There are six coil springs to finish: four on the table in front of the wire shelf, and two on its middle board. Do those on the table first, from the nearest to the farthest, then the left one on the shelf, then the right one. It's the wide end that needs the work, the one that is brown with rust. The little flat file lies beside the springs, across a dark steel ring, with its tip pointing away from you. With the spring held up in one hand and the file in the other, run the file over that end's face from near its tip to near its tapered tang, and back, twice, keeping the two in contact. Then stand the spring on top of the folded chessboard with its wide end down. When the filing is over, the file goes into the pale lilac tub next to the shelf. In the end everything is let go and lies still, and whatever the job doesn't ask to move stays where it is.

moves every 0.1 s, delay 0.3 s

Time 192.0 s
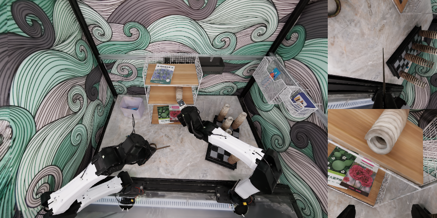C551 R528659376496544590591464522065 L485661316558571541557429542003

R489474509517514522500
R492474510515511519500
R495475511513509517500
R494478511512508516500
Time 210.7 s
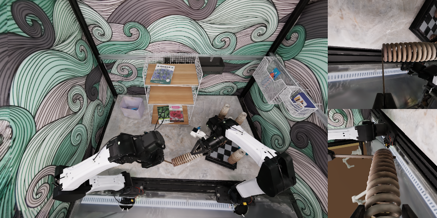C551 R532670311417542462541591510043 L496656302546588509586453518003

L521535506500500502498
L520536506
L517531505500500501498
L514526505
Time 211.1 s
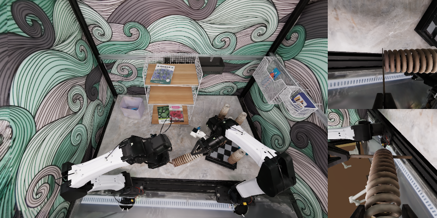C551 R532671311418543462542590512043 L501667303544590507588456517003

L511521504
L508513503
L505507502
R499498499 L496489499
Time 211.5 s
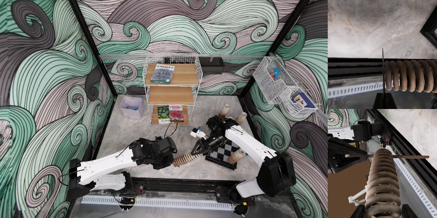C551 R532671311419544462543590512043 L505676304542590507589457517003

R499498499 L489475497501499498498
R500498499 L482461495501499497498
L475449493501499496498
L473447492501500496498
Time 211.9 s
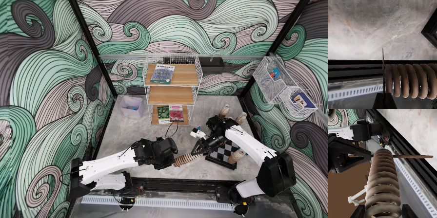C551 R532671311419544462543590512043 L505677304542590507589457517003

R501502500 L474450492501500496498
R502503500 L480462494501500496498
R502503500 L485472495
R502503500 L491483497
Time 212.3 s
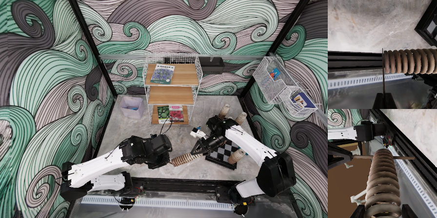C551 R532670311417542462541591511043 L499664302544589508588455517003

R502503500 L495490498
R501503500 L497494499
R501502500 L497494499
L497494500
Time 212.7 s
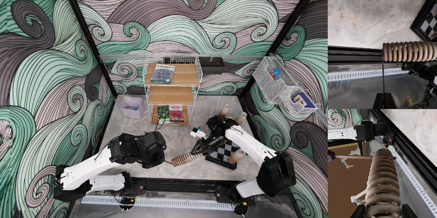C551 R532670311418542462541591511043 L495656301546588508587453517003

L497494499
L498495499
L499496499
L500498500
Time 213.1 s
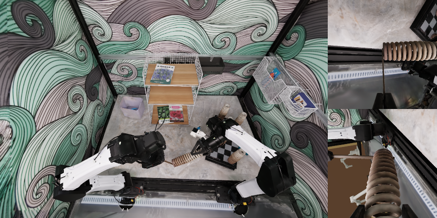C551 R532670311418542462542590511043 L495656301546588508587453518003

hold
hold
hold
hold
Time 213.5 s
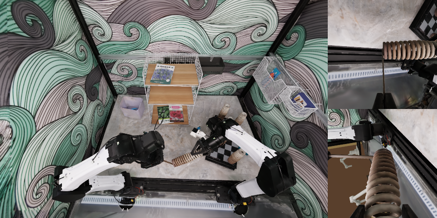C551 R532670311418543462542590511043 L494655301547588508586453517003

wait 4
R510500503505497499490 L491497510503498502498
R520501506511494497490 L480494520506497504498
R520503506514492496490 L476496533509495508498
R515506504515490495490 L474504538510495512498
R510507501514489495490 L472516538508496517498
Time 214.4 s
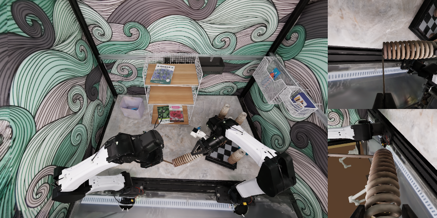C551 R533671312419544462543589514043 L494654303548587510586451517003

R506504500510491497490 L471527524502497521498
R504503502510491497490 L467531523500497524498
R503503502511491497490 L464530523500496525498
R503505503512491496490 L460529530501494525498
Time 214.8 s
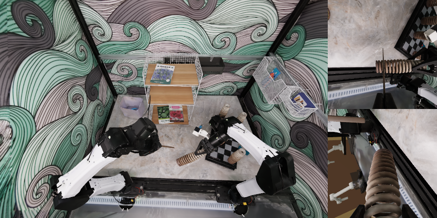C551 R538674313425555463546584530043 L492647317551582525581444517003

R502503504510493498490 L465528519499496523498
R502502506512493498490 L464527518498497523498
R503502508514492498490 L461525520498496523498
R503502508516490497490 L457524526498495524498
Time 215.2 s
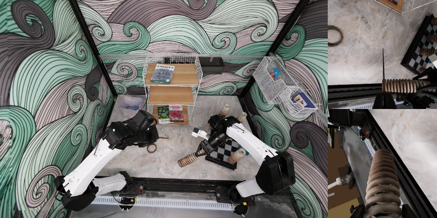C551 R539677313431562463547577543043 L487649330541584536585451517003

R502500508513492498490 L463525516496496522498
R503499508514492498490 L464524514495497521498
R504499508514491497490 L463523516495497521498
R505499509516490496490 L458522523496495521498
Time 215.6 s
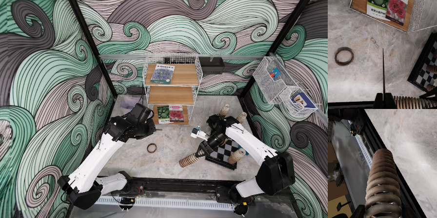C551 R540679314436568464547571552043 L482649340533584544588456518003

R504496508514492497490 L465523514494496519498
R506496508514491497490 L466524513494496519498
R508495508515490497490 L465523514494496519498
R510494508516489496490 L461523521494495520498
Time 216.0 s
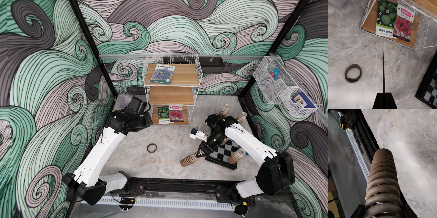C551 R541681315442574466545564563043 L476649351524583551591462519003

R508493507514491497490 L467524513492496518498
R509492506514490496490 L468525513492496517498
R511491506514489495490 L466525513492496517498
R513491507515487494490 L462524519493494518498
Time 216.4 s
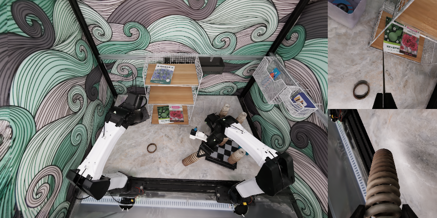C551 R543682316448580469542555572043 L469649361515581557592468521003

R512491505512490496490 L468525512491495516498
R513491504512489495490 L469526513491496516498
R514491504513488494490 L468526514491495516498
R515490505514487493490 L464526520492494516498
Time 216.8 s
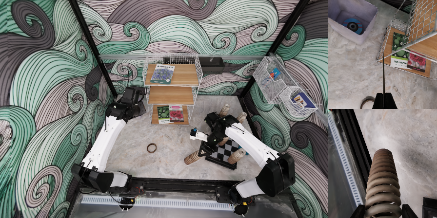C551 R545682318454585473537545581043 L463648371507578562594474523003

R513490505512489495490 L470528512491495514498
R514490506512489495490 L470529512491495514498
R514490507513489494490 L469529514491495514498
R516489509514488493490 L466530521492494515498
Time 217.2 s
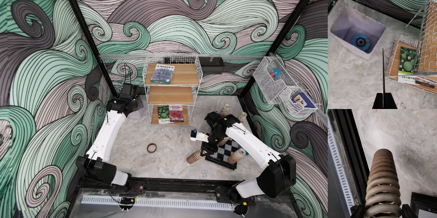C551 R548682319461589477531536588043 L456648382499575566595479525003

R513489508513490494490 L471531514490495513498
R514489508513489494490 L472531514490495513498
R515489509513488493490 L471530515491495513498
R516488510514487492490 L468530522493493514498
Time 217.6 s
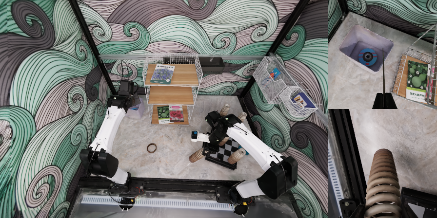C551 R551682320467592481523527593043 L449649391492571570595485527003

R514489510513489493490 L473532514491494512498
R517488510514487491490 L481532502489495509498
R521487512516484489490 L488529491488496507498
R526485513517480485490 L490527486487496506498
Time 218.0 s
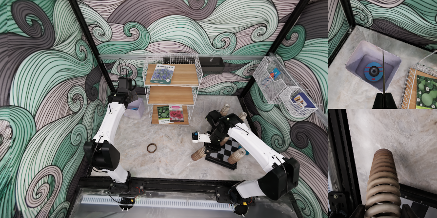C551 R554681322474596487514517598043 L442650403483566573595491530003

R530483513517478483490 L491529485486496506498
R533483511515477481490 L491530484485496505498
R535483510513477480490 L491531484485497505498
R537484508511477478490 L493531484485497504498
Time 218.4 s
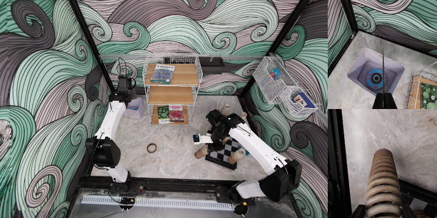C551 R558679324484598494499506600043 L442650405482564575595492530003

R536485507509479478490 L495528484486498503498
R531487506508483481490 L496523485488499502498
R527491505507487484490 L498518488491500501498
R523495505506489487490 L499513490494500501498
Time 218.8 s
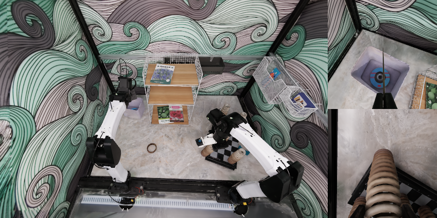C551 R564678325497600499481501598043 L440653404479566572595496532003

R521497504506491488490 L500509493496500500498
R521500503505492488490 L500506496
R520502504505493488490
R519502506505493488490
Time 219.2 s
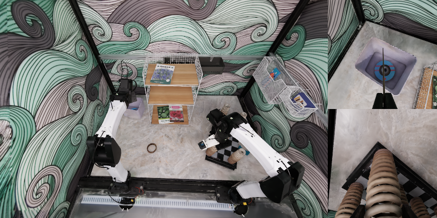C551 R568677325506600501469501595043 L439657401477571566594500533003

R519500506506494489490 L501498501
R517498507506496490490 L501498501
R515495506506497492490 L501498501
R514494506506498492490 L501498501
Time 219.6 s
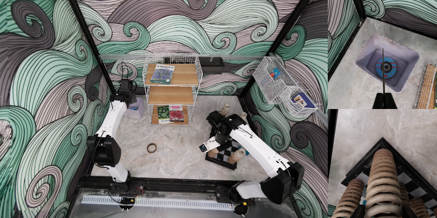C551 R570680325511599501463503593043 L439658400477572565594501533003

R514494506505498493490 L501498501
R514494505505498492490 L501498501
R514495505505498492490 L500498501
R513495505504499493490 L501498501
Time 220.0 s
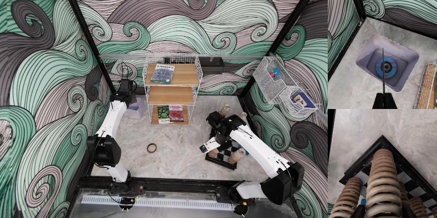C551 R571680325512599502462503592043 L439658400477572565594501533003

R510496504503499494490 L501498501
R507498503502500496490 L501498501
R505499502 L500498500
R503499501 L500498500
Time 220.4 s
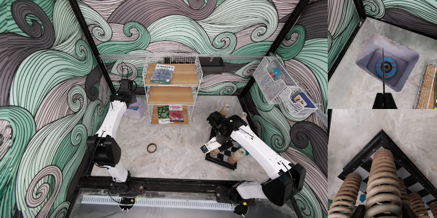C551 R573679326516599505460501592043 L439658400477572565594501533003

hold
hold
hold
hold
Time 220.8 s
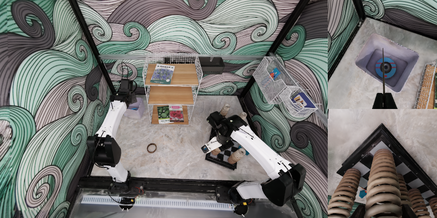C551 R574679326518598507460501592043 L439658401477572565594500533003

R500502499
R500505499
R500508499
R499510500
R498510501
R498510503
R498510503
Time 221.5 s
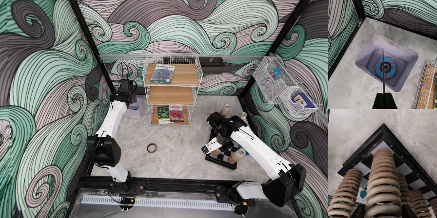C551 R575680326519598506460502592043 L439658401477572565594500533003

R498510503
R498510503
R498512503
R498514504
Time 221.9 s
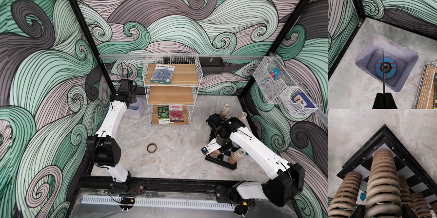C551 R575683325519598506460503592043 L439658401477572565594500533003

R498517504
R500500500500500500490
hold
hold
